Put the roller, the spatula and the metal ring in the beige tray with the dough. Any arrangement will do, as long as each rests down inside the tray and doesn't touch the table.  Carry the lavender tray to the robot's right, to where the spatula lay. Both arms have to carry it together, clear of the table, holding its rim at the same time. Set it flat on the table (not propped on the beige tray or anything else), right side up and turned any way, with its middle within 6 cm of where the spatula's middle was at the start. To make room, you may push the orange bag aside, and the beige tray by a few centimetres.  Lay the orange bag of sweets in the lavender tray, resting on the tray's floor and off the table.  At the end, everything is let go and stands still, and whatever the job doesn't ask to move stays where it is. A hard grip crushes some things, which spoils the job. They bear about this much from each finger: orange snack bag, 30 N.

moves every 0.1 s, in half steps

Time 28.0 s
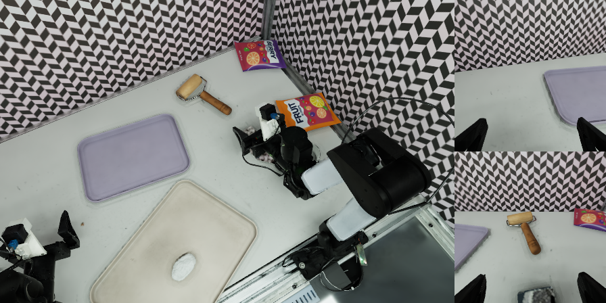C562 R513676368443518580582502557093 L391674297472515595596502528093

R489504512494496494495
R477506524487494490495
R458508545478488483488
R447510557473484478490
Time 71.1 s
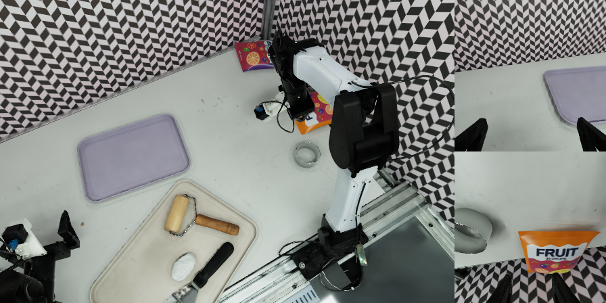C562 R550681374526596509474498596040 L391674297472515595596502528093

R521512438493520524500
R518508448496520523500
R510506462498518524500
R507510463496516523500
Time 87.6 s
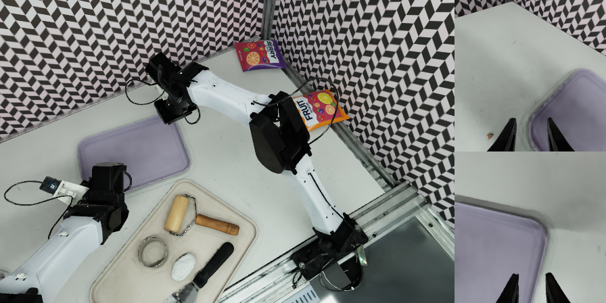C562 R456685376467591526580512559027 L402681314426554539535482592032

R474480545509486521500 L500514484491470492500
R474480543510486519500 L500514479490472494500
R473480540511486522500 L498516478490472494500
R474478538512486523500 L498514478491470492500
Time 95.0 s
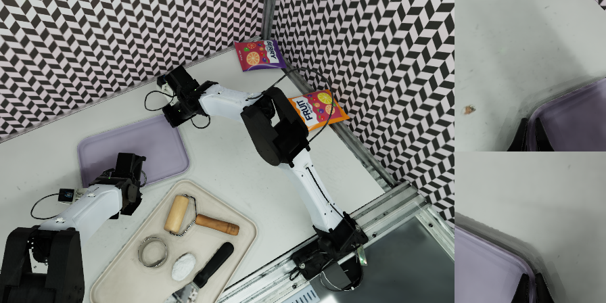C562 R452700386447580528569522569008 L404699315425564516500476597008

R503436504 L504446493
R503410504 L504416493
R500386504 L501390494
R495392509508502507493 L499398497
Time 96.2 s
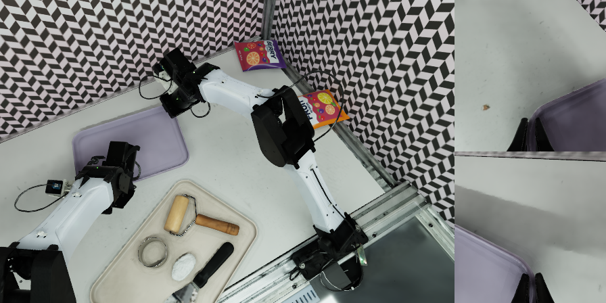C562 R454687385450583526570521568007 L405687315427567515500478598008

R488486514508500507493 L496492500
R492502509 L497504496
R496506507 L500508496
R497506505 L502510497
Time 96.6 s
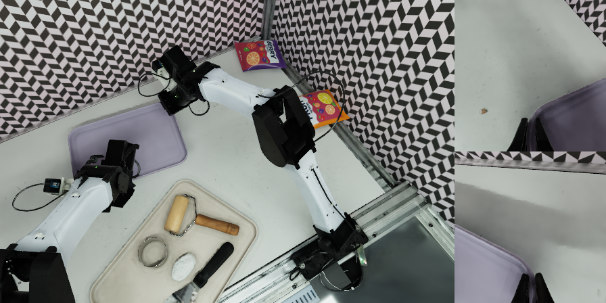C562 R452685386448581527569521569007 L404684315425564516500476597008

R499508506 L502510497
R500508504 L503512495
R500508504 L501512494
R501510503 L503510495
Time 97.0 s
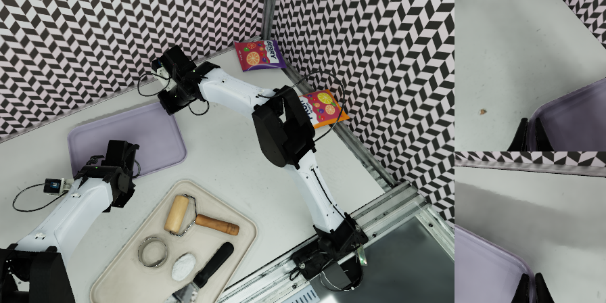C562 R452684386447580528569521570007 L404684315425564517500475597008

R501510503 L503508495495500497492
R503510502 L503508495495502497492
R503510502 L503508495495502497492
R512510500498506499493 L505508496495504497492
R521512496498508499493 L507508499494506499492
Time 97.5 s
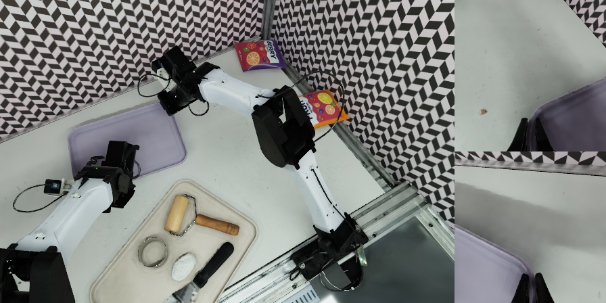C562 R452685386447580528569521570007 L404685315425564516500475597008

R550508489498516499493 L516506509495514497492
R575494489503524499493 L522500522498522499492
R565478498505520498493 L520496525503518499492
R568464502509522500493 L520486534509520500492
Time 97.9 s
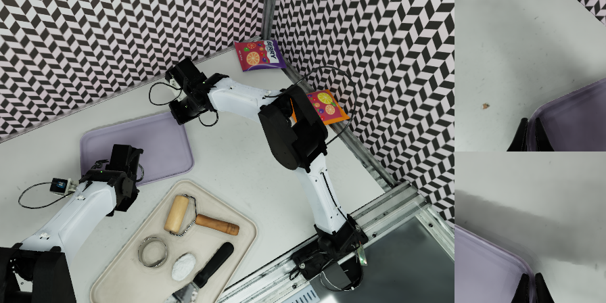C562 R461690382451582529575522563007 L407688315428567519508481598008

R573462497510526503493 L518480538510524503492
R584470490508528502493 L522482535508526502492
R589472488506530501493 L527482543508528502492
R589472488508532502493 L526482547508530502492
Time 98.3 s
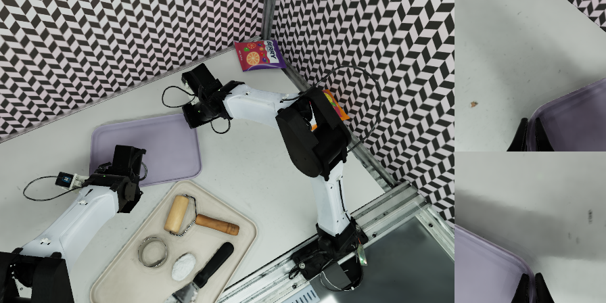C562 R472689378456582536582521553007 L410687319431567528520480596008

R586476486505530503493 L526484544508528502492
R587476485506532501493 L529484546508528502492
R587476485505532503493 L531482547508530502492
R582478484505530503493 L529482546508528502492
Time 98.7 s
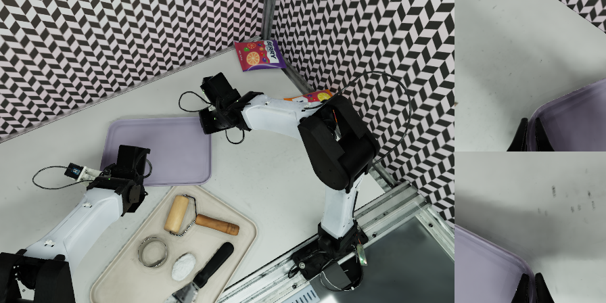C562 R485688373462582543589521541007 L415687324436567538534481592008

R585480479503532502493 L531482547509530500492
R584480476503532502493 L536482550508530502492
R579482478503530502493 L535484547506530501492
R582484477503532502493 L539484549506530501492
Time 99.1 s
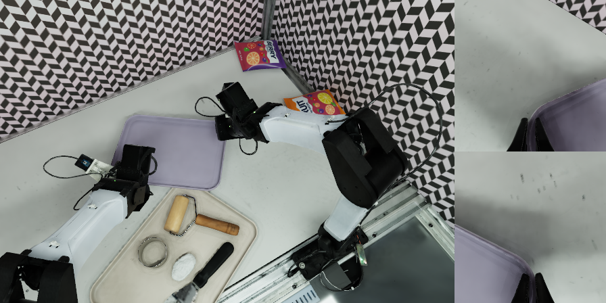C562 R497687368468582548594520528007 L421687329442566547547480586008

R584486474503534502493 L541486553506532501492
R577488477503532502493 L540488550506530501492
R581488474504534500493 L545488558507532499492
R586490473503536499493 L551490563507534499492
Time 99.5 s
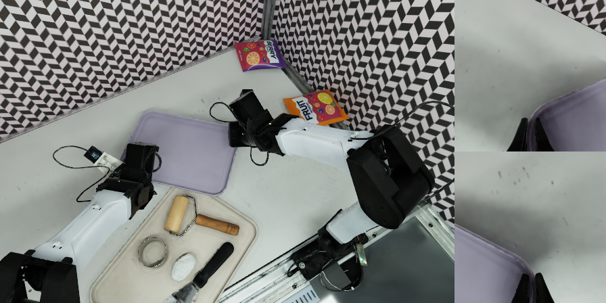C562 R507686362473581553596522515007 L426686333448566555558480579008

R583494475502534497493 L549492560505532498492
R590498470501536494493 L556496564505534498492
R594504463499538493493 L561500567504536500492
R588506467498534492493 L558502560503532499492
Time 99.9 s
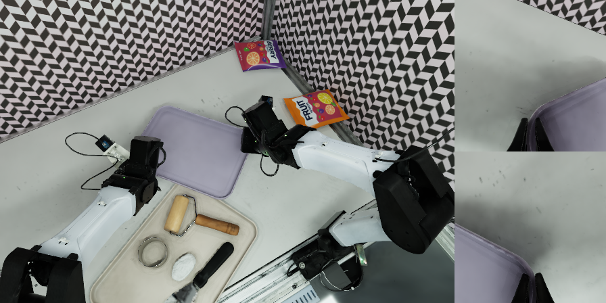C562 R517685357479580557597524501007 L433685340457566562568479570008

R591506462498536492493 L565502564504534500492
R591504457498538492493 L568500566504536500492
R581506463498534492493 L560500557504532500492
R584506458496536491493 L567500561504534500492
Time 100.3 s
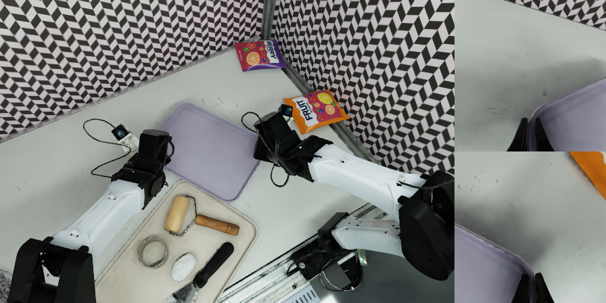C562 R526685352487579559596525488007 L441685346466566567577479560008

R587508452496538491493 L574502565504538500492
R576510458496534491493 L566502558504534500492
R579510453496536491493 L573504557504536500492
R579510450496538491493 L577504559504536500492
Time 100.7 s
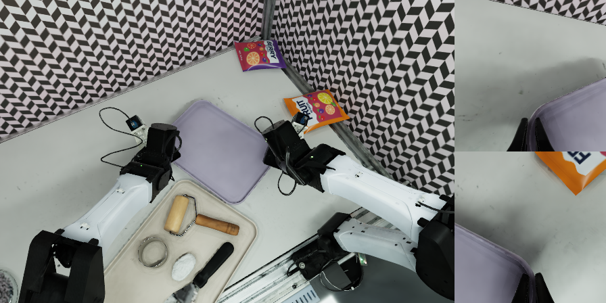C562 R535684346495579561593525474007 L449685353476566571585479548008

R572510453496534491493 L570502555504534500492
R574512450494536490493 L579504556504536500492
R574512445493538492493 L584504554503536499492
R569512451493534492493 L577504550504534500492
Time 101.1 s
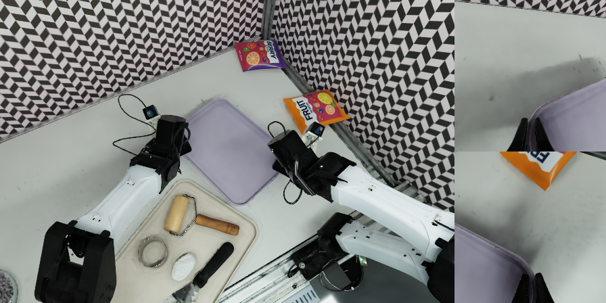C562 R541684341503579561589526463007 L457685358485566574590479537008

R572512449494536490493 L586506551504534500492
R572514446492538489493 L591508551504536500492
R567514451494536490493 L584506550504534500492
R571516448494538490493 L593512548505536498492
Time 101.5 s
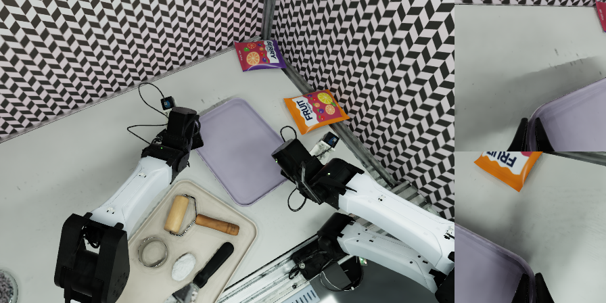C562 R548685335512580559582526449007 L468685365497567574595479523008

R572520446494538490493 L597514548505536498492
R561518456494532490493 L582512542505530498492
R559524460494530490493 L578518537505528498492
R555528460494528490493 L574524535506526497492
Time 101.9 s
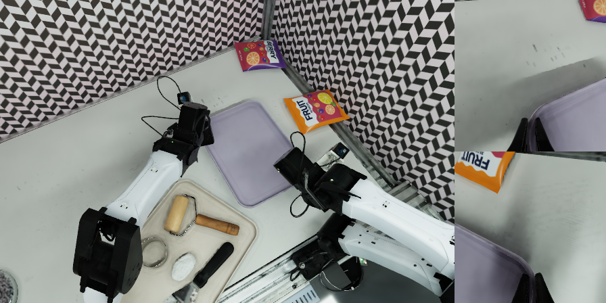C562 R553687331517581556576525440007 L476687369504568573597480513008

R553534463495526488493 L574528535508524498492
R551538467495524488493 L569534532509522496492
R544538474495520488493 L554534526509518496492
R539534480498516487493 L546528524512514495492
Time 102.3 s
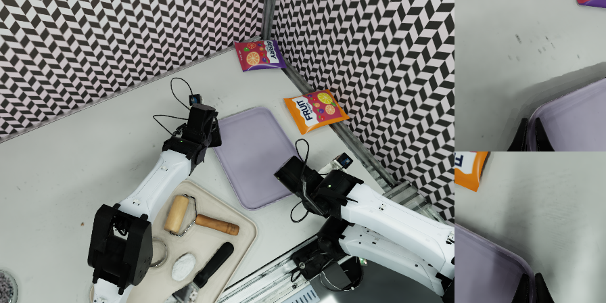C562 R556693327522582553571524434007 L483694371510569571598481505008

R534530485500514488493 L537522523512512495492
R529526489501512489493 L533518523514510496492
R528518491501512489493 L531512522512510495492
R527516492501510489493 L528512523513510493492
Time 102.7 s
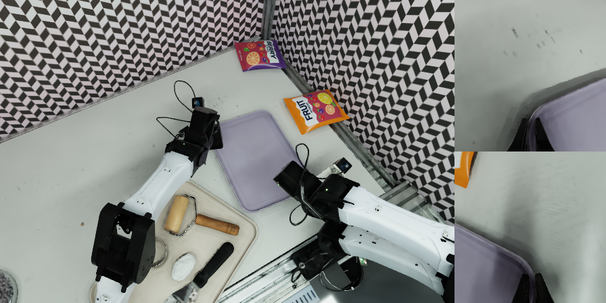C562 R556697326522582553569525433007 L483697372510569571598482504008

R529516493501510487493 L529512521513508493492
R529512493501510487493 L529510521513508493492
R528512491501510487493 L529514518511508492492
R529514489498510487493 L530516517511508492492
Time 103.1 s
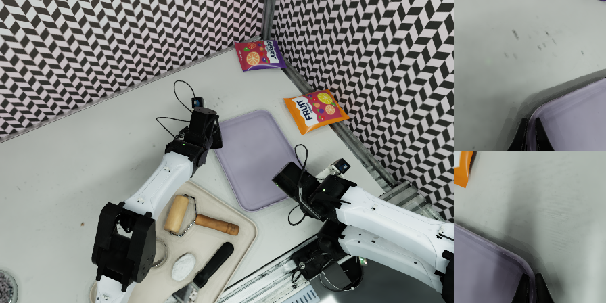C562 R556698327522582554569526433007 L483698373510568572598482504008

R532514488498510487493 L531518515508508493492
R533510486498508487493 L532518513508508493492
R533510486496508486493 L533516511508508493492
R534508485496508486493 L531516510507508492492
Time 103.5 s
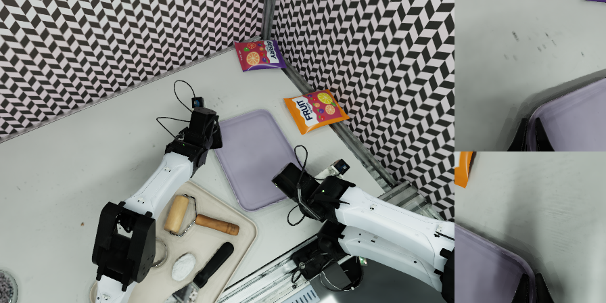C562 R556699328522581555569527433007 L483698373510568573598482503008

R534510485494508485493 L531518510507508492492
R534508485494508485493 L531518510507508492492
R532506484493508487525 L529514510507508492525
R525502484494506490525 L522506506505506496525
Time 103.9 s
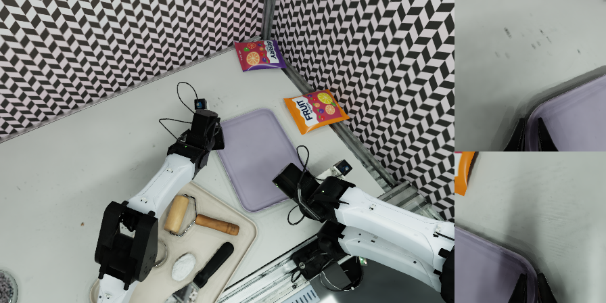C562 R558698328526579556565529430021 L486699373514567573598480499022

R520504481492502491519 L515498506505504496519
R508508477485492489500 L495502509502496497500
R507512476483488490500 L492502509501492494500
R505514475481486489500 L491500511502492492500
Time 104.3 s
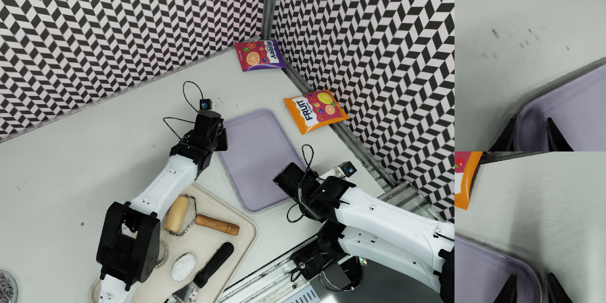C562 R560697329528577558561532427031 L488699373516566573598482495031

R503514474479484488500 L491500511502492492500
R503514474479484488500 L492500509502492492500
R502514476480484491500 L492500509502492492500
R500512479483486493500 L496502507501494494500
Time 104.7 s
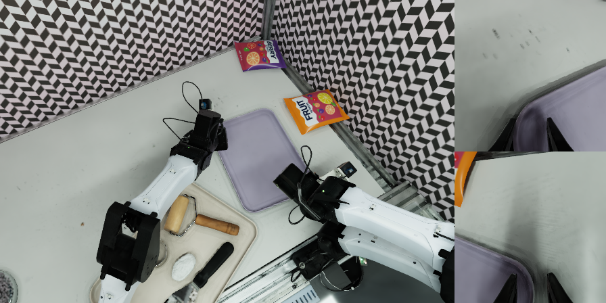C562 R560698328530578556563528428031 L488699373516566574598480497031

R497510485486490497500 L497502505
R496506491492494498500 L496502503
R497502498 L496502503
L496502500
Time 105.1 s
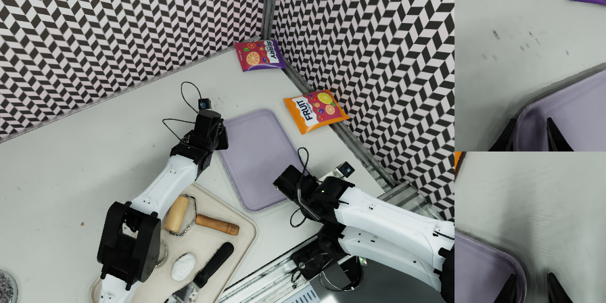C562 R560699326529580552567521429031 L489699374516565574598478498031

R498498503 L496502500
R498496503 L496502500
R498496503 L496502500
R498496503 L496502500
R498498503 L496502500
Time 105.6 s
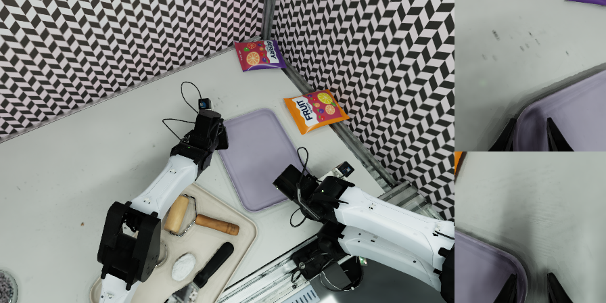C562 R560699326529581552568521430031 L489699374516565574598478498031

L496502500
L497502498
L497502498
L496502500
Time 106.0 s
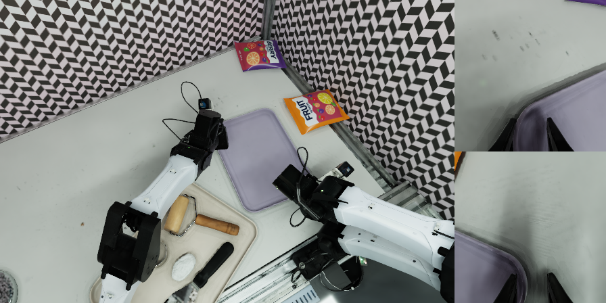C562 R560699326529581552567521429031 L489699374516565574598478498031

R499492502 L497496498
R501488503 L497492498
R502472501 L497476498
R504462497 L497460498
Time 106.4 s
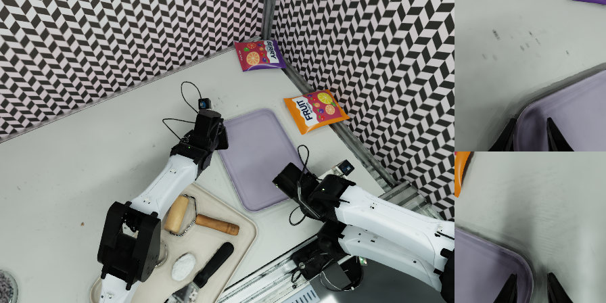C562 R559697327527580553567524429031 L488699374516566574598478498031

R506440506495494497500 L495428497
R509424512490488494500 L495396497
R507436536481478489500 L485374489507500499500
R501458551472468484500 L478354485514500496500
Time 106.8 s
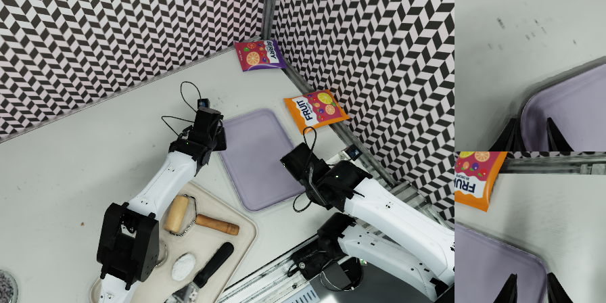C562 R560684332527581553567524430031 L486699370514573567598481500031

R498490536474468485500 L483354493519500495500
R487504518482470492500 L492356507525500493500
R484500521486472497500 L497352514527500492500
R482496547485470498508 L483362493526502494500
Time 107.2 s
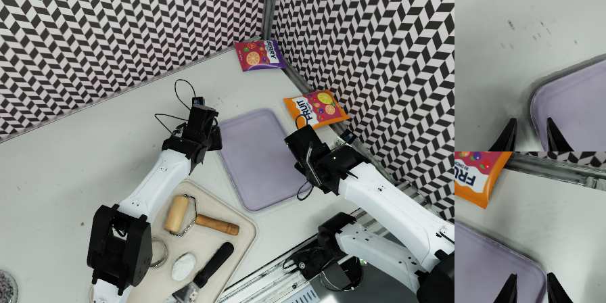C562 R560683336527585546575512435032 L483695367513574566598482501031

R482494577481468496508 L465362473526502494500
R480500564486472497505 L469360485529502493500
R478500538493476501500 L487350518538500489500
R483498513501482503500 L508356539541502489500
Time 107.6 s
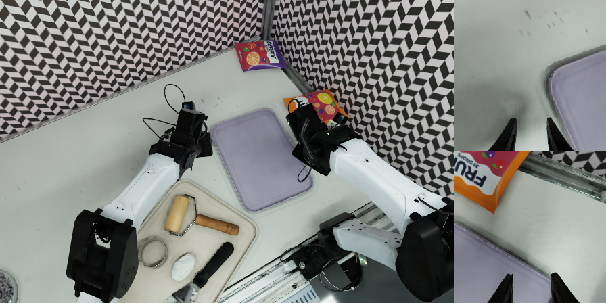C562 R559684344526588540581503441038 L477692361512576564598483502031

R488496525496482503500 L503372520535502490500
R486496554491476500505 L482378495533502491500
R482496581484470496505 L464378478533502491500
R480498585485468494500 L460368482535502490500
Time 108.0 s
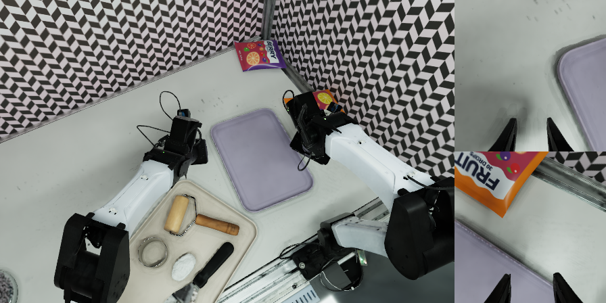C562 R558684349525589537584499446043 L474694356512578561598483502031

R482500556492474498500 L476360510540502490500
R485500556489472496500 L480362512542502491500
R486502566482470492500 L479376500539504492500
R488504569482472492500 L477386492536504493500
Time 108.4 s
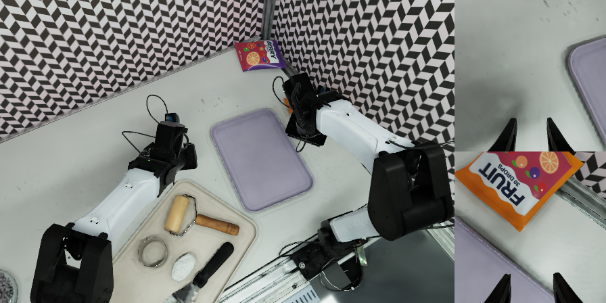C562 R555683362524591534590491458043 L467691350512577563598482503031

R489506565479466488508 L472382493536502493500
R493508558474462485508 L470378497539502492500
R492506562470458481509 L469380494538504494500
R494508559467456477505 L471384495538504494500
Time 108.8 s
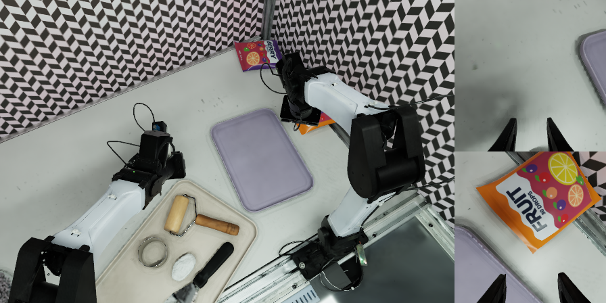C562 R553683374526592530594483472052 L461691344512577563598482503031

R500510541467456472507 L475386500538504494500
R504510530468458468500 L479390500537504496500
R508508523470458464500 L484392505535504495500
R510508519471460463500 L486394508535504495500
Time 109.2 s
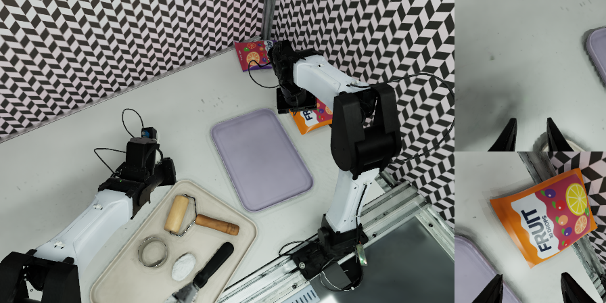C562 R552684383533591524594467495059 L455689339513576563598481503031

R508506507477468471500 L494394515535504495500
R509506505478470469500 L496398516534504496500
R510506503480470470500 L497398517534504496500
R508506507483474472500 L497400517534502496500
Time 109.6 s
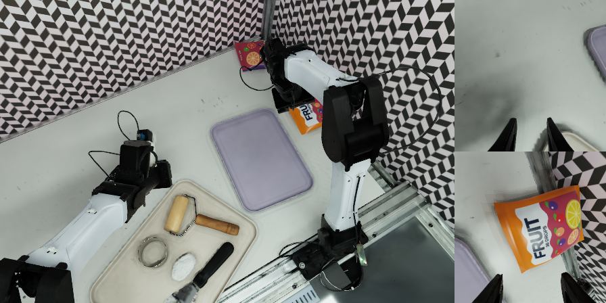C562 R552684386542588523589455510059 L453689337514576563598481502031

R508508507483472470500 L496400516536502497500
R508506509483470465500 L494398515536502497500
R508504507485474469500 L496400519536502497500
R508504507488476473500 L495398520534502496500
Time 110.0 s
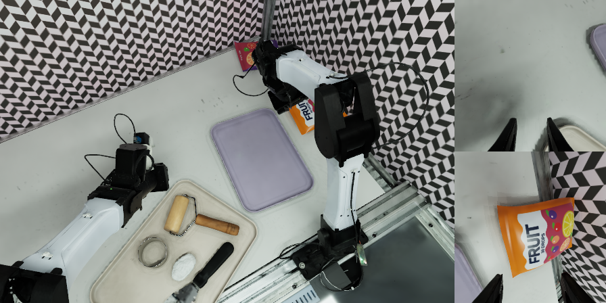C562 R551684388550583524580445523059 L452689335513576564598481503031

R508504507490480474500 L495400520534502496500
R509504505491486479500 L498402520534502496500
R507506504492490486500 L502402522534502496500
R507508499493494492500 L504402525534504496500
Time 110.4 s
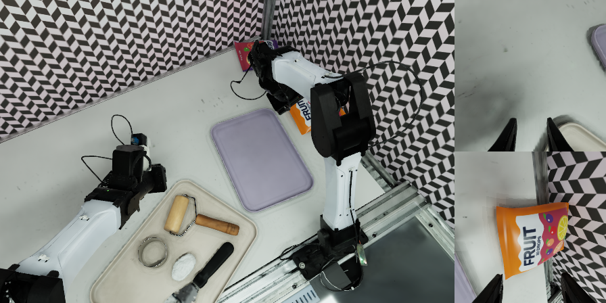C562 R552684389555580526574440528059 L451688334514576564598480503031

R505506498494496494500 L505402528534504496500
R506506497494496494500 L505402528534502496500
R506508497494496494500 L505402528533502498500
R504508497495498497500 L504408525533502498500
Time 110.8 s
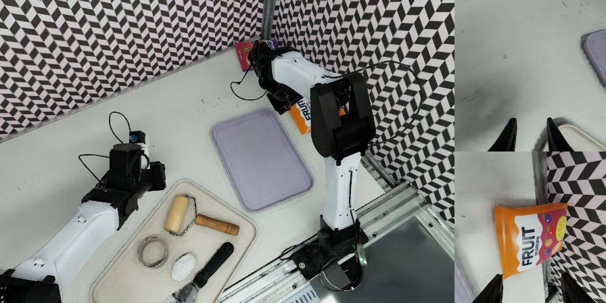C562 R552684389556579526573439530059 L451683335515572568598479501031

R504508497 L504428521526502499500
R502504497 L504456514517500498500
L503484506507500499500
hold
